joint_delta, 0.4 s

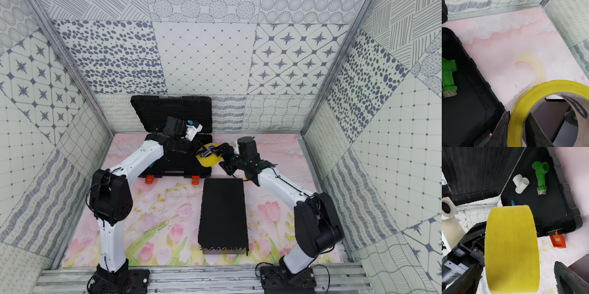R joints 22 94 67 -4 -24 72, 416 -50 205, 54 68 -49, -26 -42 -87, 76. L joints -23 120 106 -34 30 -7, 477 15 180, 31 -70 -65, -55 -69 47, 15. Camera -89 -39 894, 63 -3 -78, -3 -100 2

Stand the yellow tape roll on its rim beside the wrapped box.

R506504505507503497493 L500499500502500499485
